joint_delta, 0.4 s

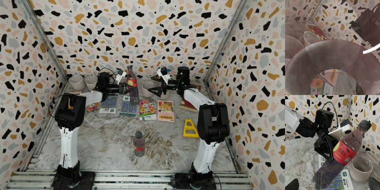R joints 8 110 82 3 -69 -22, 450 -80 262, 18 97 -14, 98 -19 -2, 95. L joints -14 126 84 25 65 -27, 484 32 186, 18 -98 -12, -71 -21 67, 60. Camera -138 -24 875, 63 -1 -77, 1 -100 2

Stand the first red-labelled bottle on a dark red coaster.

R500500500500500500501 L487495516472517881478
